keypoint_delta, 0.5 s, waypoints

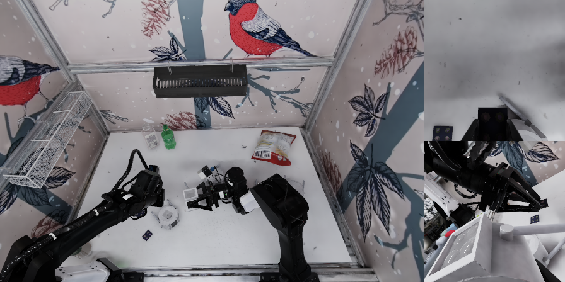R -95 750 353, -97 1 -25, -20 59 78, 78. L -242 778 392, 6 82 56, 99 0 -11, 27. Camera 895, -2 76 65, 100 3 0

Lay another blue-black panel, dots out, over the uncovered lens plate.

R500500500498507509502493491 L516433493557486479579487513
